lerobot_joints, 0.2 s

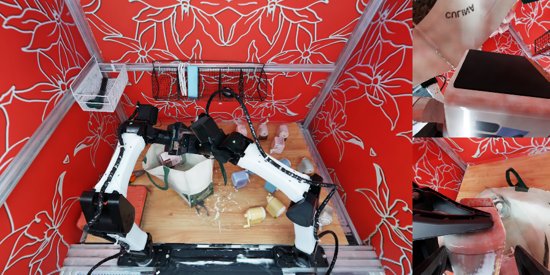R joints 56 113 121 -47 11 46, 331 127 305, 58 53 -62, 25 -84 -48, 78. L joints -4 91 93 -62 59 -86, 334 129 315, 18 -88 -44, 83 -10 55, 77. Camera -135 67 880, 65 0 -76, 0 -100 0
{"right_j1.pos": 55.7, "right_j2.pos": 113.3, "right_j3.pos": 121.1, "right_j4.pos": -47.1, "right_j5.pos": 10.6, "right_j6.pos": 46.3, "right_grip.pos": 85, "left_j1.pos": -3.6, "left_j2.pos": 90.7, "left_j3.pos": 92.8, "left_j4.pos": -62.0, "left_j5.pos": 59.1, "left_j6.pos": -86.0, "left_grip.pos": 84}

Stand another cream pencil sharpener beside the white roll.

{"right_j1.pos": 54.9, "right_j2.pos": 114.6, "right_j3.pos": 122.1, "right_j4.pos": -43.8, "right_j5.pos": 9.8, "right_j6.pos": 45.1, "right_grip.pos": 86, "left_j1.pos": -3.6, "left_j2.pos": 90.7, "left_j3.pos": 92.6, "left_j4.pos": -61.8, "left_j5.pos": 58.8, "left_j6.pos": -86.0, "left_grip.pos": 40}
